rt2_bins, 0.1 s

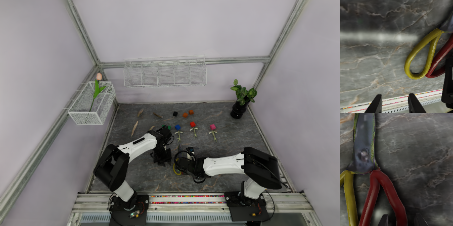R 181 -32 19, 49 7 -87, 2 -100 -7, 31. L 179 100 68, -24 -27 -93, 13 -96 24, 31. Camera -131 63 880, 66 1 -75, -3 -100 -4

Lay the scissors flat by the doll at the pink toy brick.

0 128 128 128 128 128 128 170 128 128 128 128 128 128 170
